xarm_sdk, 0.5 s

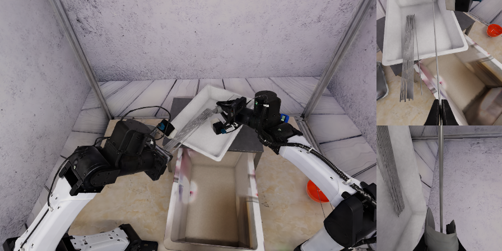R 414 -5 375, 63 75 -19, 13 14 98, 21. L 185 152 373, 57 -47 -67, -63 -77 1, 2. Camera -150 43 883, 67 9 -74, 9 -100 -4
right.set_servo_cartesian([414.2, -4.9, 374.9, 100.9, -0.4, 139.7])
right.set_gripper_position(187)
left.set_servo_cartesian([184.7, 152.4, 372.5, 179.4, -47.9, -38.8])
left.set_gripper_position(19)

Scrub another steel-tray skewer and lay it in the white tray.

right.set_servo_cartesian([343.9, 44.7, 383.1, 99.5, -0.2, 139.5])
right.set_gripper_position(161)
left.set_servo_cartesian([188.6, 149.6, 375.4, 179.7, -49.5, -39.1])
left.set_gripper_position(0)
